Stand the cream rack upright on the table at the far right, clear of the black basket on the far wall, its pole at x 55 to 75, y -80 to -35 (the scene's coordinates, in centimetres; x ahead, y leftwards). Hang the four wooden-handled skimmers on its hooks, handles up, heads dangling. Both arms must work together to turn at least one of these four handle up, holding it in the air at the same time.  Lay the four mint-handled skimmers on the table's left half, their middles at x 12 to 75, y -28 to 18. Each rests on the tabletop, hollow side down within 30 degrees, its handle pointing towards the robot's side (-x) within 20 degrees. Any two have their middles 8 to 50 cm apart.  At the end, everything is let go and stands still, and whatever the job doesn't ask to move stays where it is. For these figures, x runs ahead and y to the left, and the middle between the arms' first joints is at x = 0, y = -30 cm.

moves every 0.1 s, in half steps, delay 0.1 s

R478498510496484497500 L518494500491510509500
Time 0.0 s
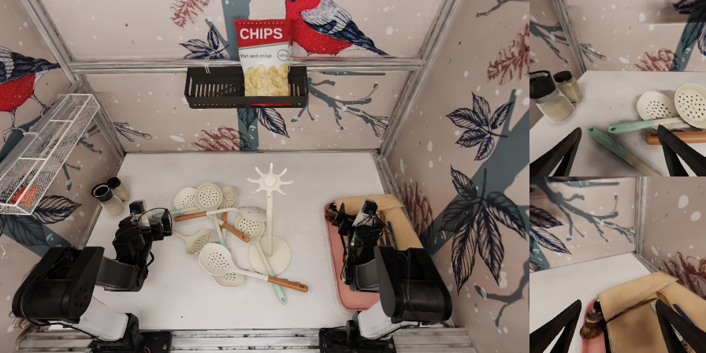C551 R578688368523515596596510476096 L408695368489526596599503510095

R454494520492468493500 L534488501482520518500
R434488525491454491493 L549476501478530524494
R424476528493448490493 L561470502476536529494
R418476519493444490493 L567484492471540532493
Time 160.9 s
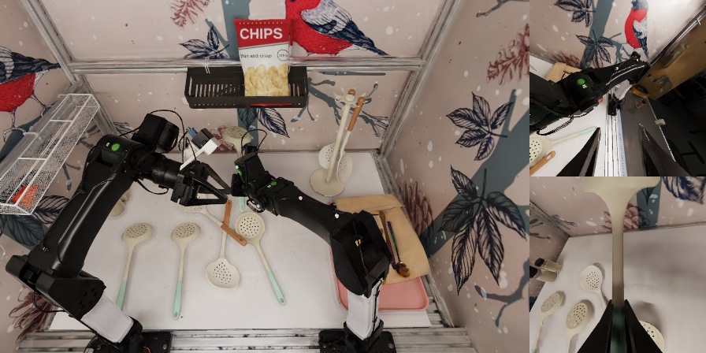C551 R480674387463563568593531521015 L483618329593526474492446416045

R504580540484504468490
R505584542483504464490
R497584557484504461490
R500602555480504459490
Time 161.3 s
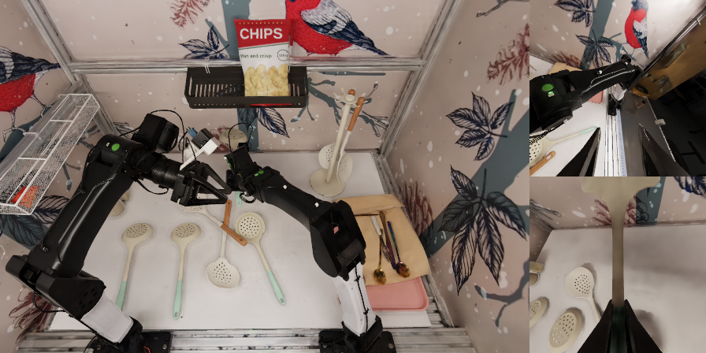C551 R477682395471571564596522519015 L483618329593526474492446416045

R508616545476504456490
R515612531476502459490
R524614513477502462490
R530610497477502467490
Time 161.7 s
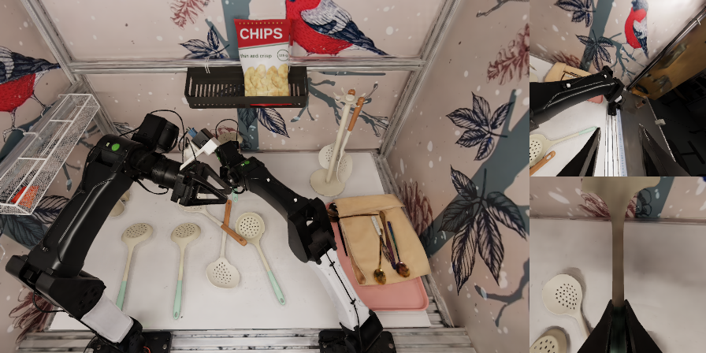C551 R474693403481579559598511517015 L483618329593526474492446416045

R531590491482502473490
R526582494487502477490
R523576498489502481490
R519572502492502484490
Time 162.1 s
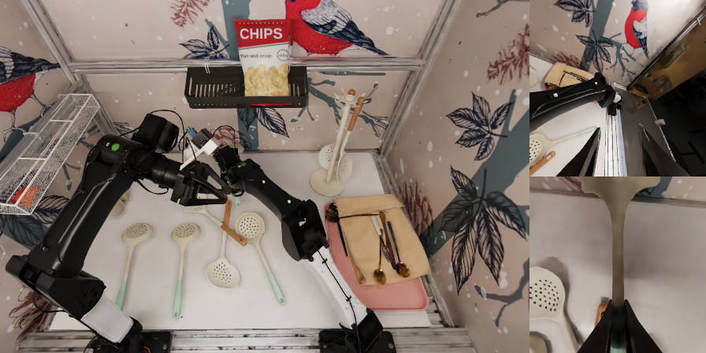C551 R475701401486584553598506517015 L483618329593526474492446416045

R519564502493502486490
R520562499495502485490
R518558500496502487490
R518562500496502487490
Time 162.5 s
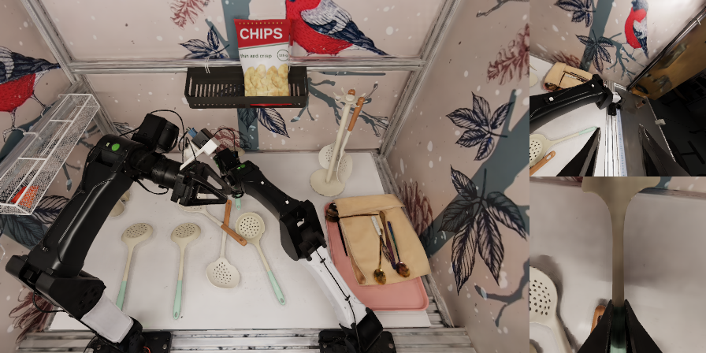C551 R475705401487585552599505517015 L483618329593526474492446416045

R518564500496502487490
R518568500497502488490
R516570501497502488490
R516568501497502488490
R514554506499502489490
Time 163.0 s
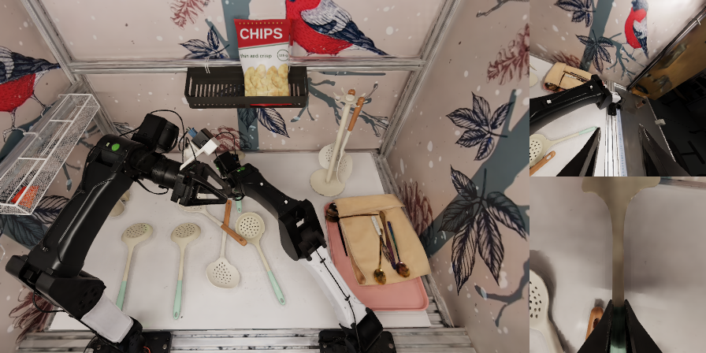C551 R476708401488586550599504517015 L483618329593526474492446416045

R513552505500502491490
R517554503499502489490
R518554500497502488490
R517542503499502489490
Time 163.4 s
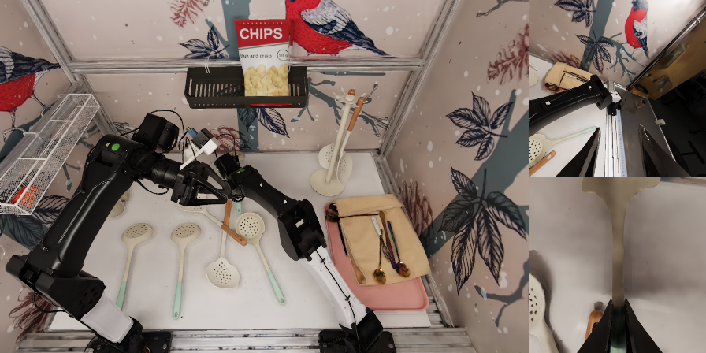C551 R476710401488586550599504517015 L483618329593526474492446416045

R515536504499502489490
R515538504499502489490
R514536502497502490490
R512532501498500492490
